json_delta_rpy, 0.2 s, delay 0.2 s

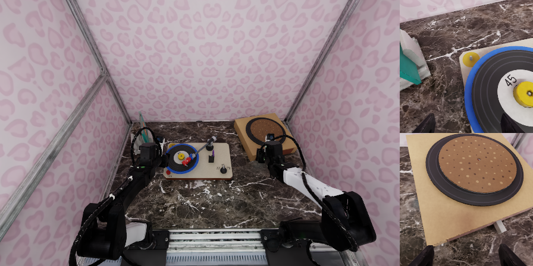R 378 -288 145, 78 -20 -59, -15 -98 12, 66. L 369 264 146, 77 -10 -63, -20 -98 -8, 66. Camera -115 61 888, 65 0 -76, -1 -100 -1

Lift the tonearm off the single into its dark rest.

{"right": {"position": {"x": -3.9, "y": 22.5, "z": 9.2}, "rotation": {"roll": 2.0, "pitch": 6.9, "yaw": 2.2}, "grip": 0.48}, "left": {"position": {"x": -3.1, "y": -20.6, "z": 5.7}, "rotation": {"roll": 1.5, "pitch": 5.1, "yaw": -5.1}, "grip": 0.50}}
